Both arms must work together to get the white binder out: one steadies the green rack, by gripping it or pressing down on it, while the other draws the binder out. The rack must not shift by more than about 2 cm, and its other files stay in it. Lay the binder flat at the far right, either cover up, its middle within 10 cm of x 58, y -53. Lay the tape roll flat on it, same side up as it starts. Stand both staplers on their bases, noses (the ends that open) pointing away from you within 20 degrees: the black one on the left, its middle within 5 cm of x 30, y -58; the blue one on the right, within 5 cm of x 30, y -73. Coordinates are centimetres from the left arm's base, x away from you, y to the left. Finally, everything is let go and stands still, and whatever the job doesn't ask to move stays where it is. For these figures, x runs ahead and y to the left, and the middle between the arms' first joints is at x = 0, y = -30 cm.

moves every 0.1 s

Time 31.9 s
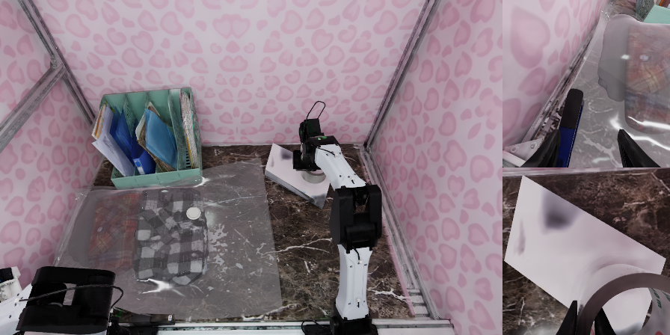C550 R544694417498588547600502499016 L355696307480561577593486535058

R468508528497498498490 L493513449504517515500
R478508517496499498490 L497509462502514514500
R483507513496500497490 L502504477501512512500
R491508504496501497490 L505499490500508509500
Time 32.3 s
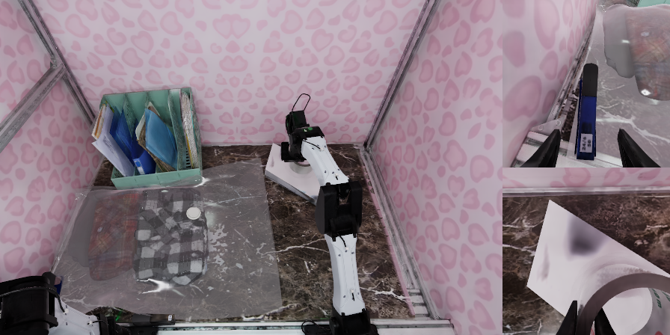C550 R536694426497588547600503502016 L352700296484556581597495523058

R495508497496501497490 L504498494500504505500
R499509492495501498490 L504498496
R501507494497501498490 L503499496
R500506496498501498490 L502499496
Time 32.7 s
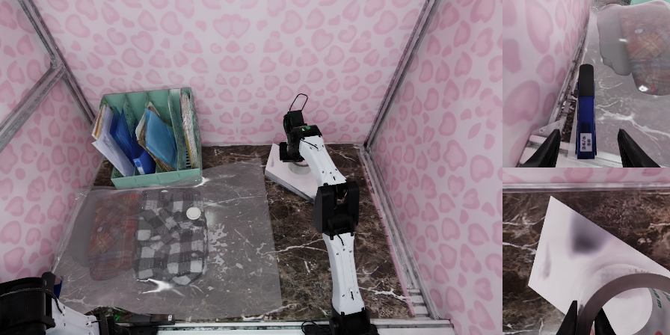C550 R535695426497589545600502502016 L353700295485555582598498519058

R500505497 L501500496
R500505497 L501500496
R499505497 L501500498
R499505498
